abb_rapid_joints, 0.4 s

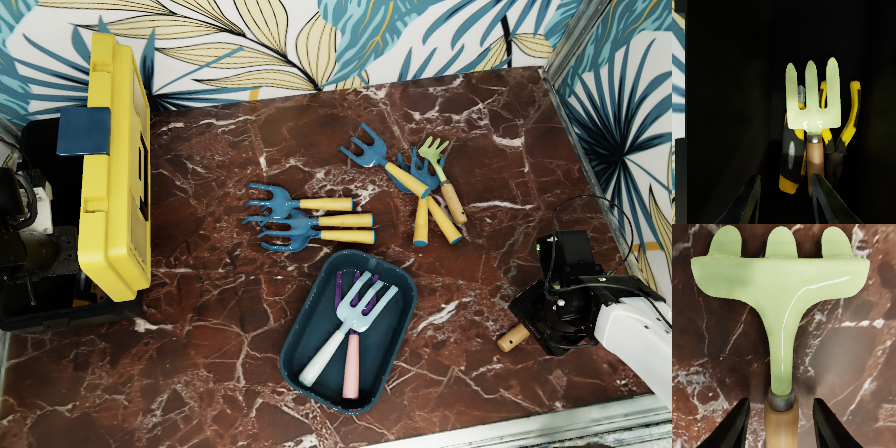R joints -7 82 41 -44 6 57, 227 -352 22, 5 -13 -99, -90 -43 1, 47. L joints 8 105 86 -46 -9 8, 435 393 124, 38 22 -90, 6 -98 -21, 36. Camera 145 1 757, 39 -6 -92, -16 -99 0
T_ROB_R: MoveAbsJ [-7.2,82.3,41.3,-43.8,6.2,57.5], vmax, fine, tool0;
T_ROB_R: g_MoveTo 47.1;
T_ROB_L: MoveAbsJ [7.9,105.2,86.0,-46.0,-9.3,8.0], vmax, fine, tool0;
T_ROB_L: g_MoveTo 36.0;

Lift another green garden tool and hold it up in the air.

T_ROB_R: MoveAbsJ [-7.3,82.6,41.6,-44.4,5.9,57.3], vmax, fine, tool0;
T_ROB_R: g_MoveTo 46.6;
T_ROB_L: MoveAbsJ [7.8,103.1,85.7,-46.3,-9.1,7.8], vmax, fine, tool0;
T_ROB_L: g_MoveTo 36.6;
